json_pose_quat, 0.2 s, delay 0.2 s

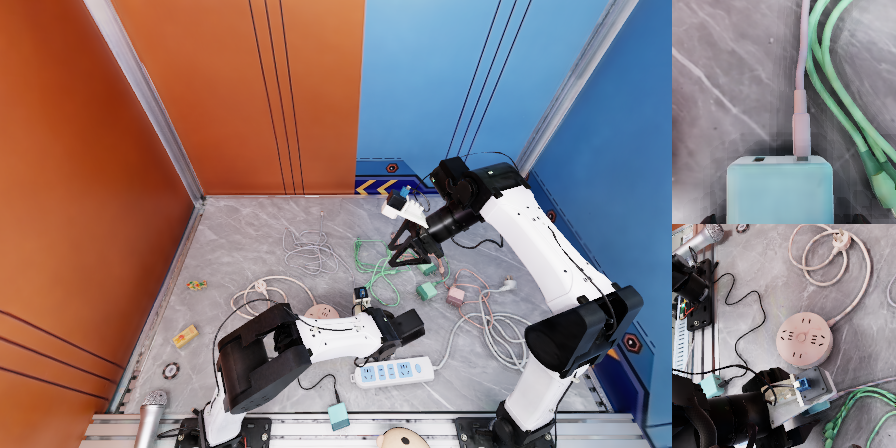R 295 -65 284, -15 75 -65, 92 -13 -37, 55. L 230 -8 18, 48 11 -87, 19 -98 -2, 61. Camera -56 58 793, 65 0 -76, 0 -100 0
{"right": {"position": [0.295, -0.065, 0.284], "rotation": [0.379, -0.732, -0.538, -0.176], "gripper": 0.055}, "left": {"position": [0.230, -0.008, 0.018], "rotation": [0.034, -0.962, -0.091, -0.253], "gripper": 0.061}}

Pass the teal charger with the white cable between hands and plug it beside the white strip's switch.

{"right": {"rotation": [0.380, -0.732, -0.538, -0.176]}, "left": {"rotation": [0.034, -0.962, -0.092, -0.254], "gripper": 0.018}}
